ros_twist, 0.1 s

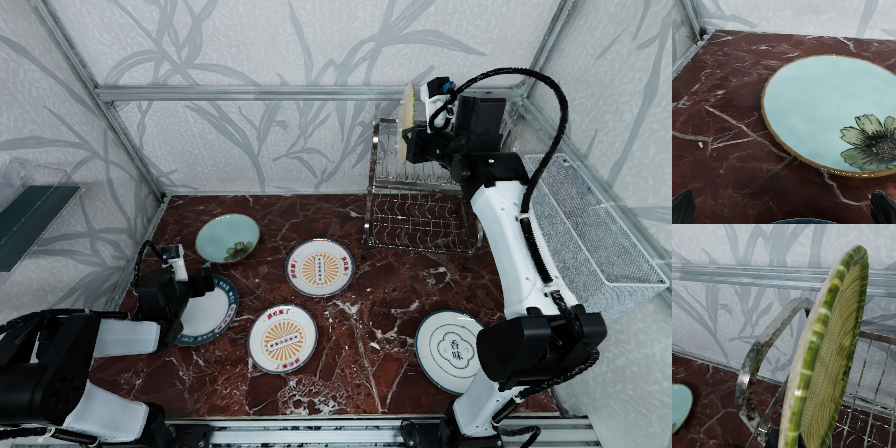R 513 -216 420, 86 41 -31, 39 -91 -14, 6. L 384 334 85, 90 14 -41, 15 -99 0, 94. Camera -49 -59 799, 64 0 -77, 0 -100 0

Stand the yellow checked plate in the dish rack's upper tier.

right_twist: {linear: {x: 0.000, y: 0.000, z: 0.000}, angular: {x: 0.00, y: 0.00, z: 0.00}}
right_gripper: {position: 0.000}
left_twist: {linear: {x: 0.000, y: 0.000, z: 0.000}, angular: {x: 0.00, y: 0.00, z: 0.00}}
left_gripper: {position: 0.094}
